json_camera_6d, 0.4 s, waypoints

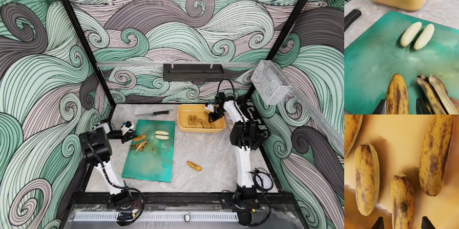R 299 41 1060, -20 52 83, 83 -36 42, 39. L -253 135 950, 79 7 61, 40 70 -60, 30. Camera 892, 0 -65 -76
{"right": {"position": [0.299, 0.041, 1.060], "rotation": [-0.516, -0.778, 0.359, 0.833, -0.357, 0.424], "gripper": 0.039}, "left": {"position": [-0.253, 0.135, 0.950], "rotation": [0.463, -0.714, -0.524, 0.399, 0.697, -0.596], "gripper": 0.030}}

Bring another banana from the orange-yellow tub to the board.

{"right": {"position": [0.300, 0.049, 1.067], "rotation": [-0.514, -0.780, 0.357, 0.841, -0.376, 0.390], "gripper": 0.040}, "left": {"position": [-0.253, 0.135, 0.950], "rotation": [0.463, -0.714, -0.525, 0.392, 0.696, -0.602], "gripper": 0.031}}
